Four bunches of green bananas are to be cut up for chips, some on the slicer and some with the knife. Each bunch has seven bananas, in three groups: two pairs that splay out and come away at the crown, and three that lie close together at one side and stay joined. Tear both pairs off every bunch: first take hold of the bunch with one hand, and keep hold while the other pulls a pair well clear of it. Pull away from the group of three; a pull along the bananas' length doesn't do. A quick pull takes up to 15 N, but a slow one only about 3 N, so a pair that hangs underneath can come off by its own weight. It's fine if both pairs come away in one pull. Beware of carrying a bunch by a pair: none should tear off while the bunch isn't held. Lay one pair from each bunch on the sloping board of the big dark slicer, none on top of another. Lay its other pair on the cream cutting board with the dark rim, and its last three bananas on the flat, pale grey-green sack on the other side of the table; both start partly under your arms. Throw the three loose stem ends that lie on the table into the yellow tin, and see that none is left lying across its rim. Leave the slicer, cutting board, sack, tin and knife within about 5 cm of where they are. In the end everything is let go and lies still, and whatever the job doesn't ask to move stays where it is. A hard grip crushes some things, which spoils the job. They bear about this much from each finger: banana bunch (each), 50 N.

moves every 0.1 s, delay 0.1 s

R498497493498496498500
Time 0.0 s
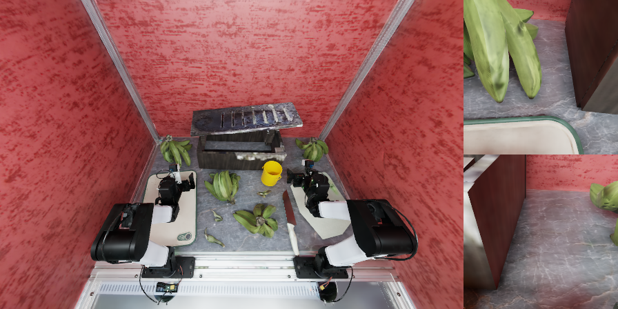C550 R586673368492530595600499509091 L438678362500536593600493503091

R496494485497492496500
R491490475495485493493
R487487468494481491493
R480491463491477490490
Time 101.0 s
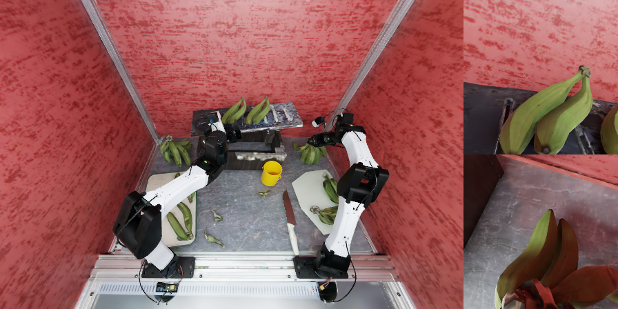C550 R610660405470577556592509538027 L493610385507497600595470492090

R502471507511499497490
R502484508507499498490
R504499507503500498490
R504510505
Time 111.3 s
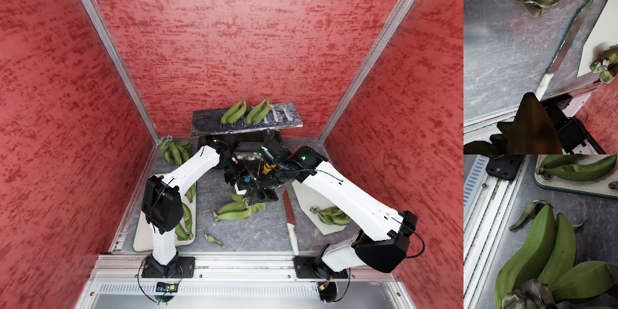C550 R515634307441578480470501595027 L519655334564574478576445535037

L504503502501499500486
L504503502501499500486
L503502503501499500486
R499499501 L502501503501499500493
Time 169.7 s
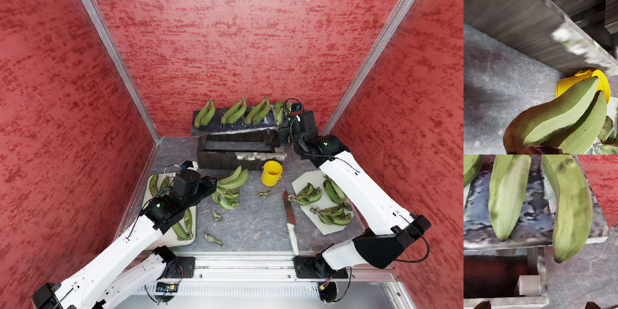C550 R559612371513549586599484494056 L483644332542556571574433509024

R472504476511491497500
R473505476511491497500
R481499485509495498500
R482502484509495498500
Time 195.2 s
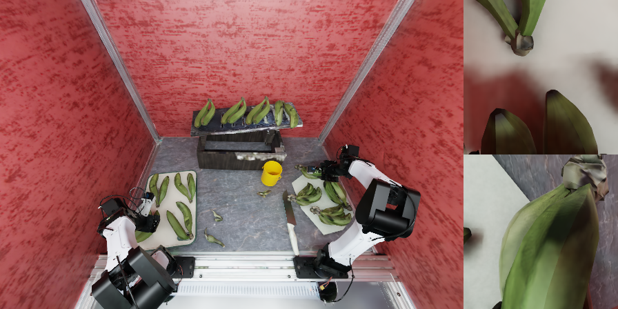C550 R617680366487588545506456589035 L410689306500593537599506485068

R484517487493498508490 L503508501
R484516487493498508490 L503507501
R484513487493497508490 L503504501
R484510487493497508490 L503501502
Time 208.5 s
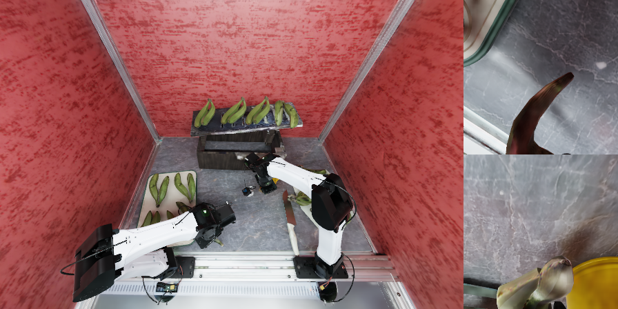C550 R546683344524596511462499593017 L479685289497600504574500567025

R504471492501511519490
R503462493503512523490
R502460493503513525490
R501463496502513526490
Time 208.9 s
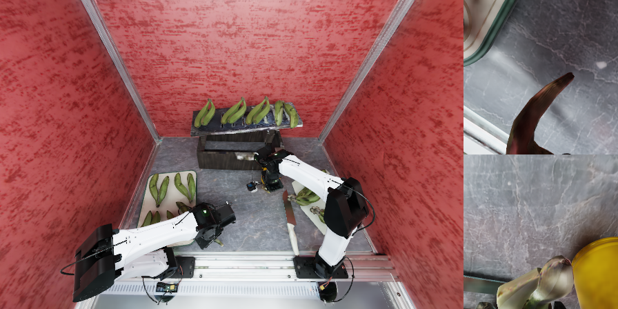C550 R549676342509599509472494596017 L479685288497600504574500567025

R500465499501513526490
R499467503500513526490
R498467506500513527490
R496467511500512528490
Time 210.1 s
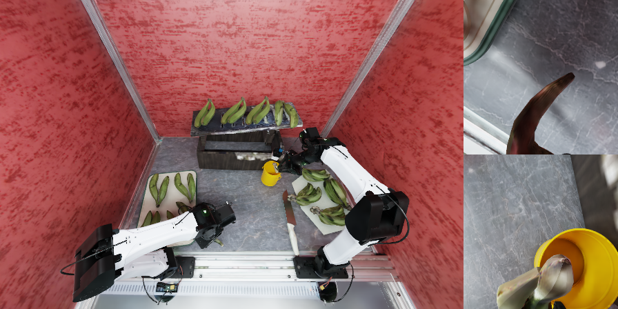C550 R556654354448584517518491598017 L479685289497600504574499567025

R494493535502509530490
R493505526501506525490
R492513519501504519490
R492515514502502514490
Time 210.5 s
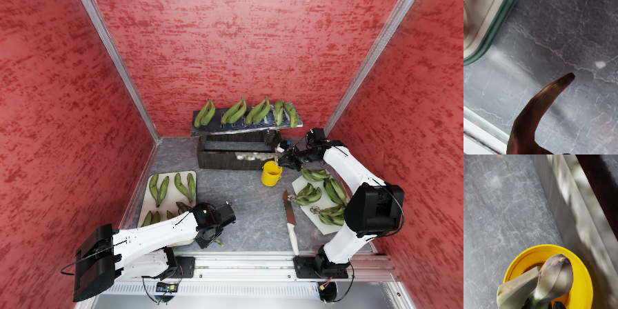C550 R557656364431568524531498595016 L479685289497600504574499567025

R493511512503501511490
R495508510503501509490
R496507508503501507490
R496507506502500506490
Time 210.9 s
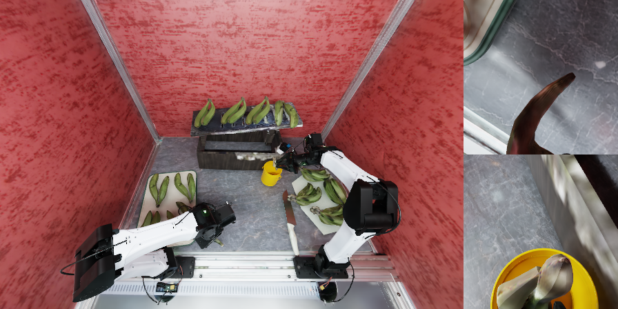C550 R556661366426563525533501594016 L479685289497600504574499567025

R496507506502500505490
R496507505501500504490
R497508504501500504490
R497508503501500504490
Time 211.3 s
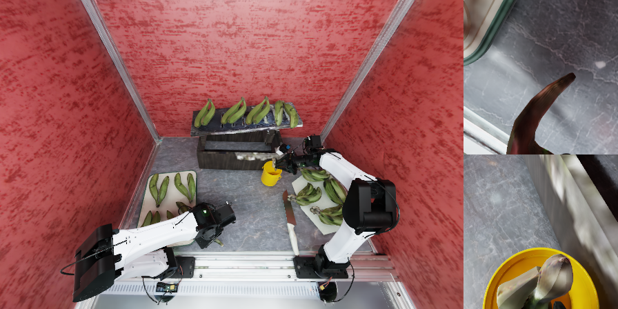C550 R556663367426562526533500594016 L479685289497600504574499567025

R497506503501500504490
R497503503501500504490
R497500504501500504490
R497499503500500504490
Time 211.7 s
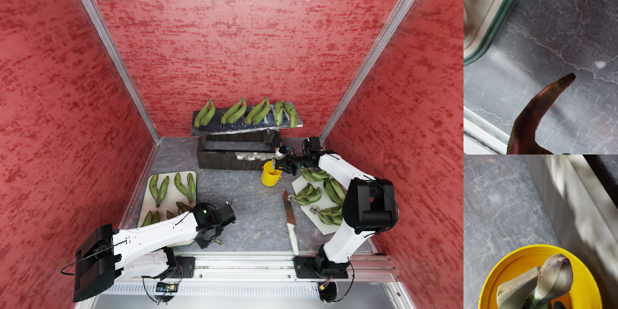C550 R556665367426562527533499594016 L479685289497600504574499567025

R497500502500500504490
R497500502500500504490
R497500502500500503490
R498500501
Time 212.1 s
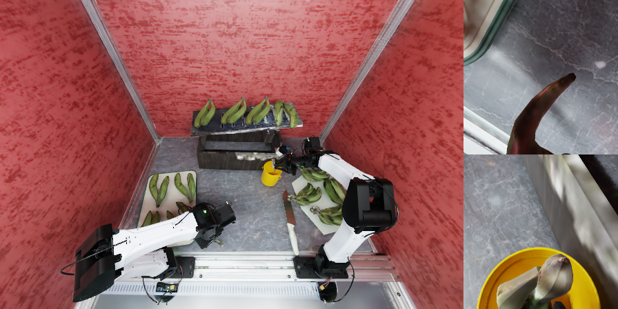C550 R556665367425560527533500594016 L479685289497600504574499567025

hold
hold
hold
hold
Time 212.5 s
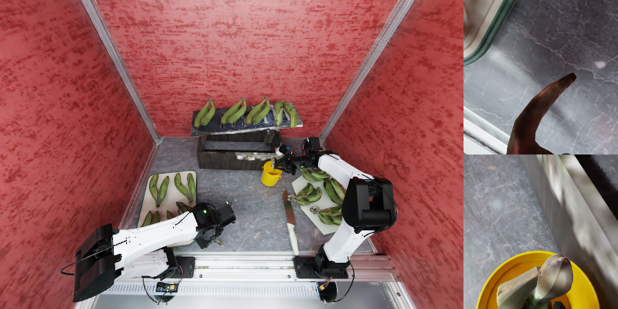C550 R555665367424559527533501594016 L479685289497600504574499567025

R500500500500500500540
R500500500500500500540
R500500500500500500538
R500501500500500499512
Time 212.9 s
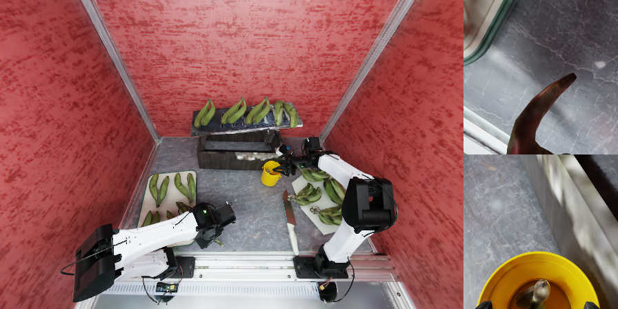C550 R555665368424559527533501594054 L479685289497600504574499567025

R500501500500500499506
R501501500
R501500500
R500501500
R503489498 L504496506504502501490
R506477497 L509491513509504502490
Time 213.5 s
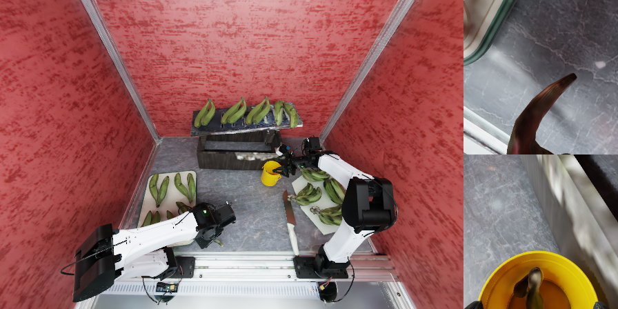C550 R555665367424559527533501594066 L479685289497600504574499567024

R516468493500502500500 L515485523514506504490
R525460490502504500500 L517483529517507506490
R523464487503504500500 L511489525514506508490
R526469482504505500500 L509489527515506509490
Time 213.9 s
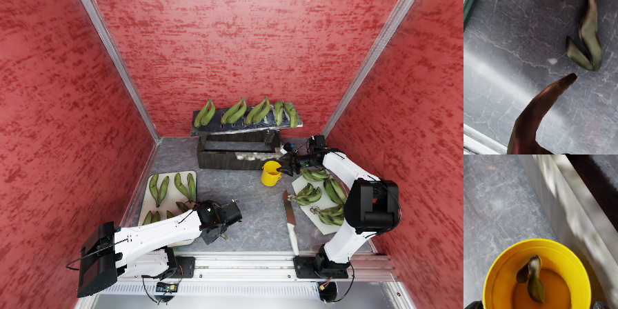C550 R561661366425560528538504593066 L485680295499599516577491563024

R528476479504505500500 L510489529516506509490
R531484477503506500500 L513488530516507509490
R534491475502507500500 L515487532517507509490
R533493474502507500500 L517486534518508509490
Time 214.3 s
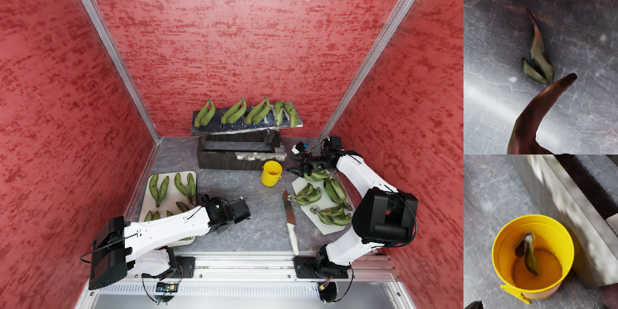C550 R570656362428560534545502589066 L490676301496596528581487557024

R531492474502506500500 L518486534518507509490
R530491475503506500500 L520485536519507508490
R528491475503505500500 L522484538520507509490
R524493477503504500500 L521485536519507508490
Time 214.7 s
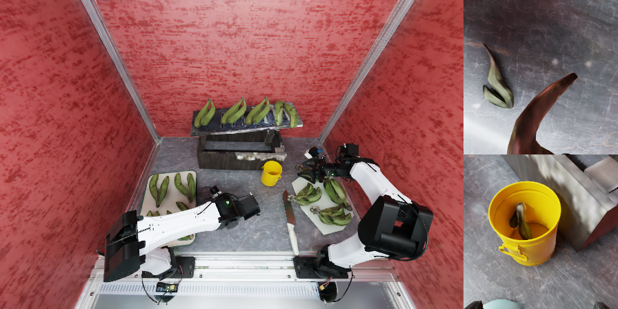C550 R582656356432560542554503584066 L496671310493590542585484550024

R521493479503504500500 L523484536520507509490
R518493480503503500500 L524483537520507509490
R515493481503503500500 L524483536520507509490
R507492486503501500500 L525483536520507509490
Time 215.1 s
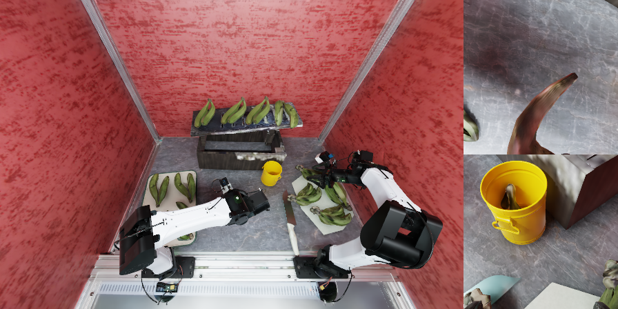C550 R593656351436560548561502579066 L504665321491581558590482540024

R499492490503499500500 L525482537520507509490
R495491494503498500500 L526482536520506509490
R495491495503498500500 L527481537520505508490
R495492495502498500500 L528480537521505509490
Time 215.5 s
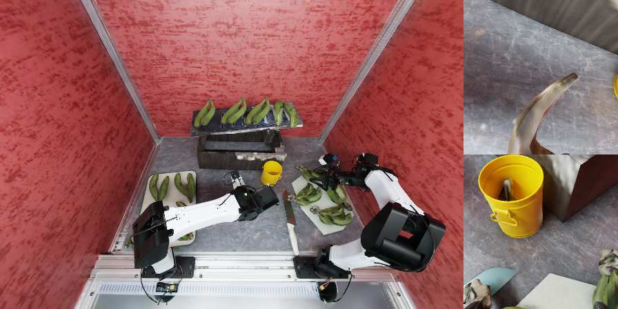C550 R595656349437560549562501578066 L511661329492572569593481531024

R495492495 L528480536520505509490
R496493495 L530479536521504509490
R497495497 L531479536520504509490
R498498499 L531478537521503509490
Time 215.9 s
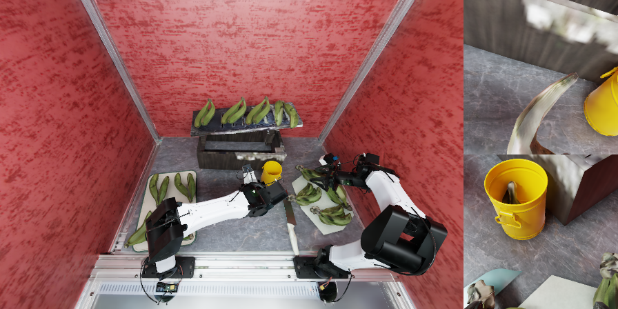C550 R594655348437559549561500579066 L522655339493557582597484519024

L532479537520503509490
L532479537520502509490
L533479537520502509490
L523484527515500507490
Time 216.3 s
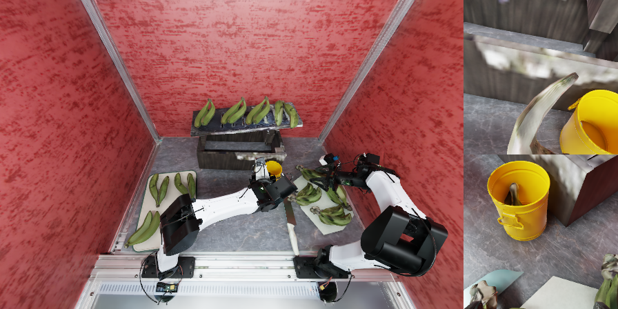C550 R594654347436559549561500579066 L532649349495543590599489511024

L524487527515499507490
L528489529515499507490
L534490533516500508490
L524496526512499506490
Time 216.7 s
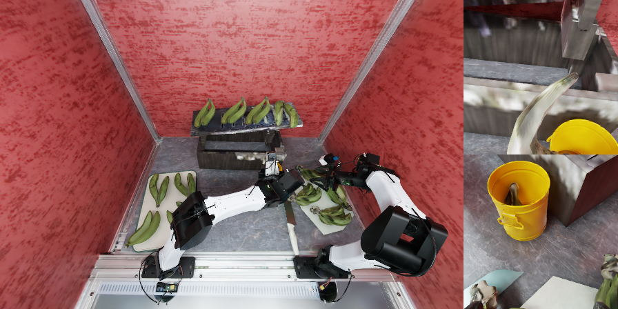C550 R594654347436559549561500579066 L541645357496531595600495506024

L524501525513499507490
L526503526514499508490
L528504526514498506490
L520516520511498505490
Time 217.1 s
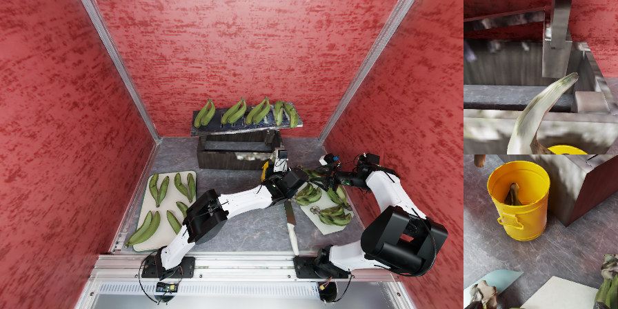C550 R594654347436559549561500579066 L550646364496520598600503503024

L511521513508498503490
L505520510507498501490
L503520508506498500490
L501519507504497500490
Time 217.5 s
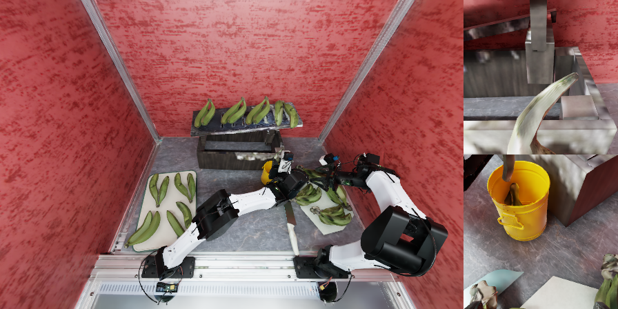C550 R594654347436559549561500579066 L554649367496514599600507503024

L499523505502497500490
L498524504
L498524504
L497525503
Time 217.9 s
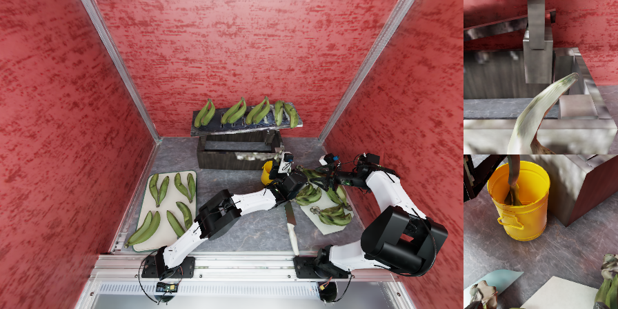C550 R594654347436559549561500579066 L555651368496511599600507504024

L497528503
L497529503
L498527503
L497524503
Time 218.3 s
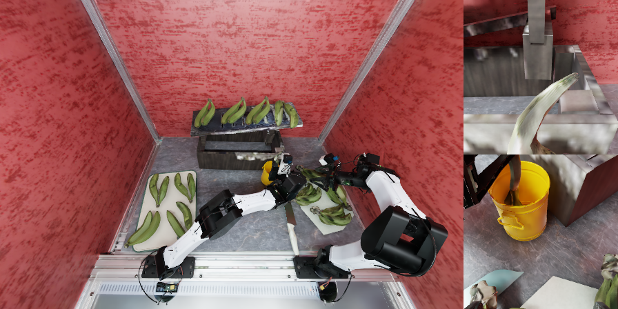C550 R594654347436559549561500579066 L555653368496511599600506504024

L497521503
L497519503
L497519503
L497519503
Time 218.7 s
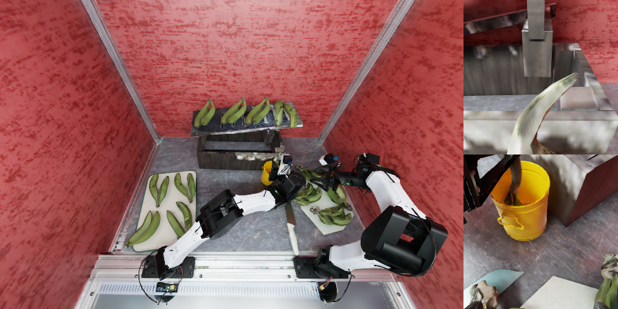C550 R594654347436559549561500579066 L555655368496511599600506504024

L497519503
L497518503
L498512502
L499502501
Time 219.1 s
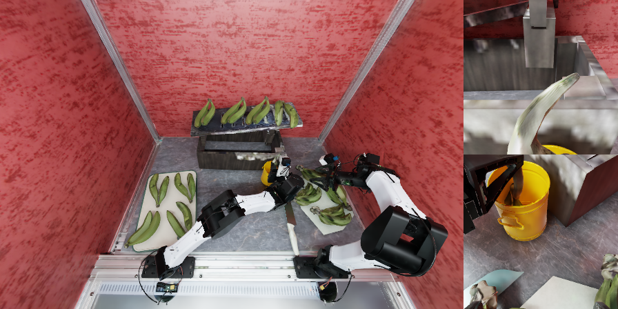C550 R594654347436559549561500579066 L554660368494511599600508505024

L500496500
L500495499
L500496499
L500496499
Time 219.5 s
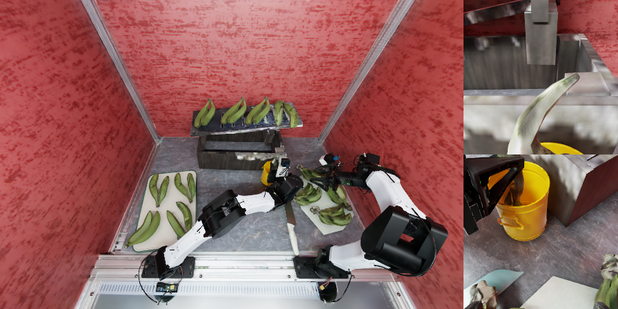C550 R594654348436559549561500579066 L554660369493511599600507506024

L500497499
L500497499
L500497499
L500497499
L500497499
L500497499
L500497499
L500497500500501500533
L500496500500500500533
L500496500500500500522
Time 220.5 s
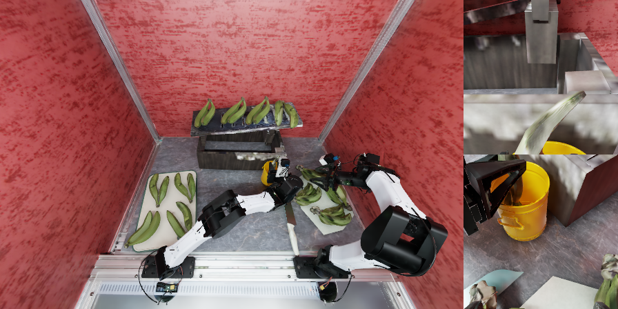C550 R594654348436559549561500579066 L554661369493511599600507506033

L501495500
L501495500
L501495500
L500482496
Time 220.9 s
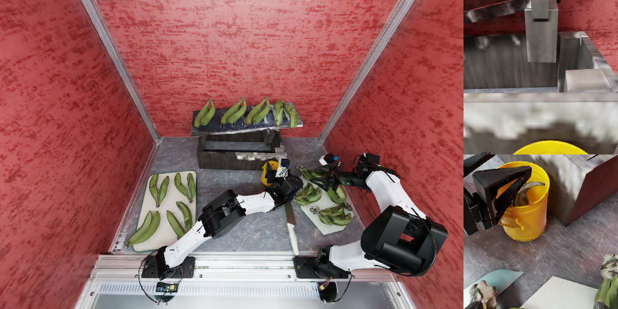C550 R594654348436559549561500579066 L554661369493511599599508506055

L500469491
L491466486497499495500
L483468482493498492500
L474485477488496489500
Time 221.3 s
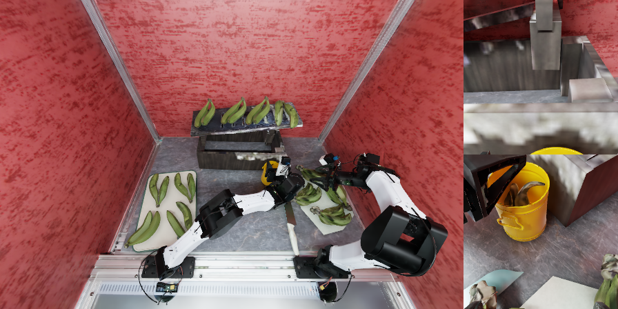C550 R594654348436559549561500579066 L552655367493513599600508506055

L466507475484495490500
L472524481485496495500
L471537480483496496500
L469540478482495495500
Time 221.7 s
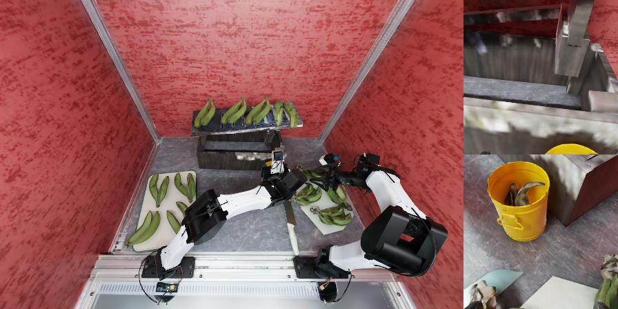C550 R594654348436559549561500579066 L544648361491524597599496510055

L469535479483495495500
L466526476483494493500
L464523475482493491500
L467523476483494493500
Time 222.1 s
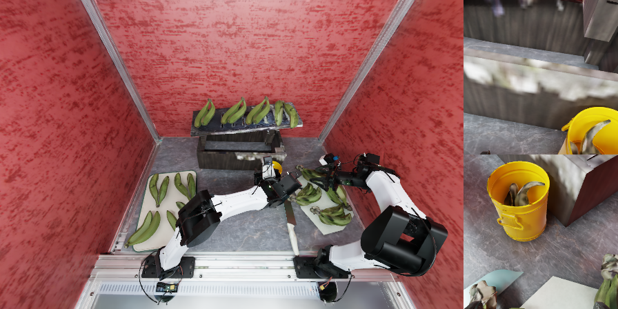C550 R594654348436559549561500579066 L535655355488539591598493516055

L466526475482493493500
L465528472481492493500
L468527475483492495500
L466526474482491495500
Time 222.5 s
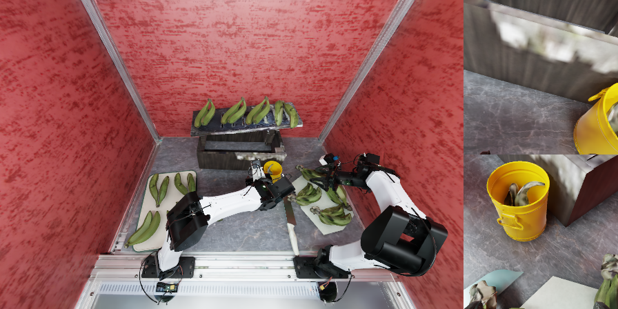C550 R594654348436559549561500579066 L527659347488554583596487523055

L464526473481490494500
L467524476483491496500
L466523474482490496500
L465523471481490495500
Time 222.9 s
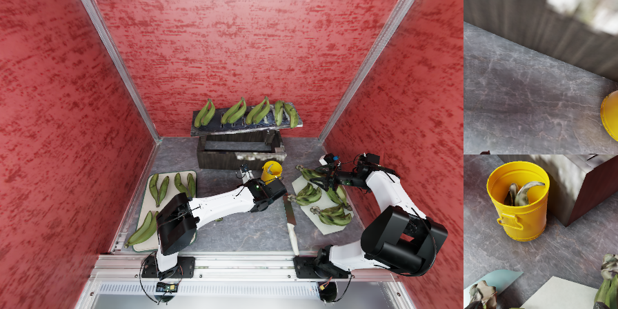C550 R594654348436559549561500579066 L518663340486567573593484532055

L469522474483491497500
L467522472482490496500
L467523470480489495500
L470522473483491497500
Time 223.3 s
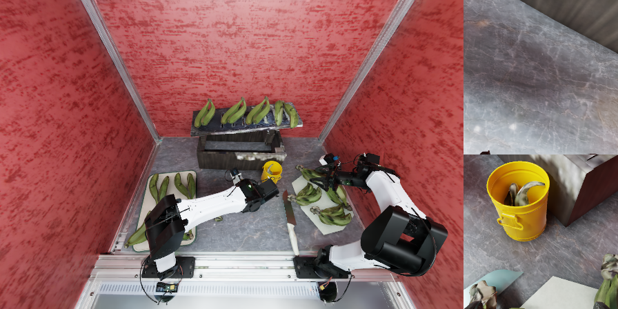C550 R594654348436559549561500579066 L510667333486578562589482542055

L468521471481490497500
L468522469480489497500
L473520473483491498500
L471521471481490498500
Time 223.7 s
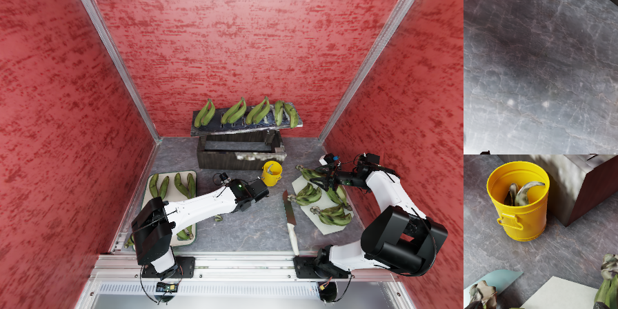C550 R594654348436559549561500579066 L502670326487587548584484552055

L472521470481490497500
L473520472482491498500
L475518474483491499500
L480516477485492499500
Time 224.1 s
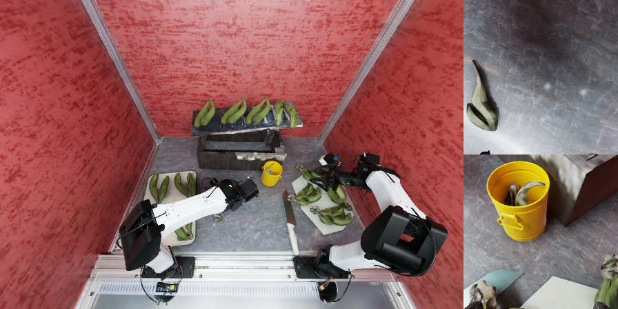C550 R594654348436559549561500579066 L495674320489593534578487561055

L481517478485493500500
L482516480487494501500
L485513483489495502500
L486512485490495502500
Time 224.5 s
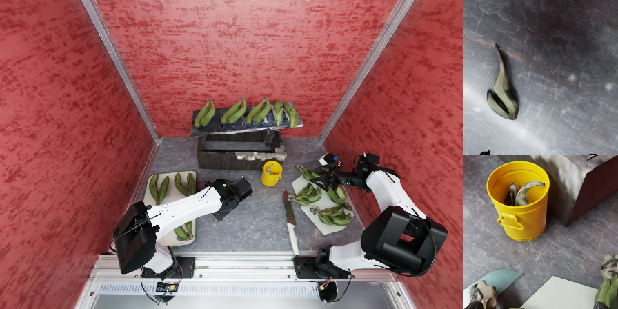C550 R594654348436559549561500579066 L492676316491596525574490566055

L486511486490495502500
L485512485490495502500
L485512485490495502500
L485512484490495502500
